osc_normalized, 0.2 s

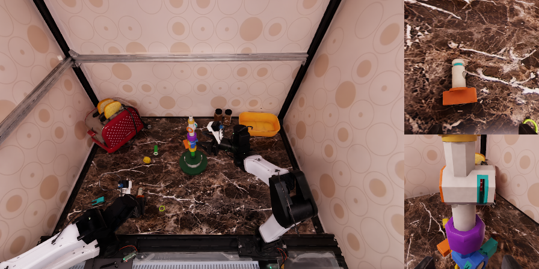R 385 -61 236, 41 90 -13, 91 -42 -1, 58. L 163 221 81, 68 -12 -73, 3 -98 19, 62. Camera -131 -52 878, 64 -1 -77, -1 -100 1

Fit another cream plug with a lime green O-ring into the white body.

[0.000, 0.000, 0.000, 0.000, 0.000, 0.000, -0.32, -0.014, -0.001, -0.027, 0.005, 0.020, 0.005, -0.41]
